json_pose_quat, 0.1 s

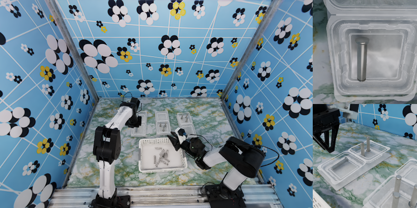R 311 -53 132, 75 65 -12, 65 -76 -4, 30. L 422 173 87, 10 -4 -99, -10 -99 3, 27. Camera -74 84 878, 66 -7 -75, -10 -99 1
{"right": {"position": [0.311, -0.053, 0.132], "rotation": [0.243, -0.707, -0.249, -0.615], "gripper": 0.030}, "left": {"position": [0.422, 0.173, 0.087], "rotation": [0.017, 0.997, -0.049, 0.050], "gripper": 0.027}}

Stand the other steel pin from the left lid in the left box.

{"right": {"position": [0.307, -0.052, 0.165], "rotation": [0.263, -0.666, -0.243, -0.654], "gripper": 0.031}, "left": {"position": [0.433, 0.173, 0.087], "rotation": [0.003, 0.996, -0.059, 0.067], "gripper": 0.026}}
